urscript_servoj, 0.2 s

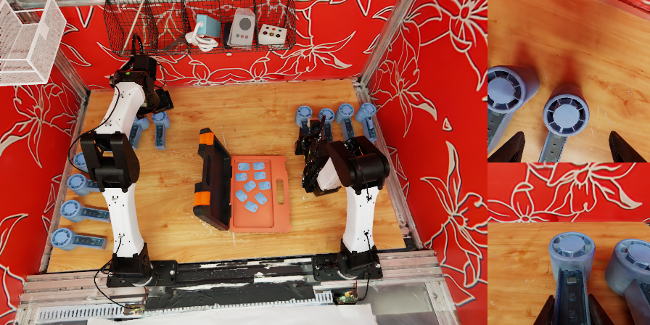R joints 12 125 37 77 10 3, 467 -236 44, 98 2 -19, 3 -100 0, 30. L joints -3 131 122 -61 -7 -22, 527 297 107, 35 10 -93, 35 -93 3, 80. Camera -103 5 888, 47 -1 -88, -3 -100 0
servoj([0.2140, 2.1807, 0.6402, 1.3460, 0.1694, 0.0458]) # right
rq_move(175) # right
servoj([-0.0537, 2.2903, 2.1230, -1.0570, -0.1270, -0.3875]) # left
rq_move(40) # left

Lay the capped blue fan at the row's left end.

servoj([0.2127, 2.2276, 0.6545, 1.4230, 0.1520, 0.0289]) # right
rq_move(255) # right
rq_move(39) # left
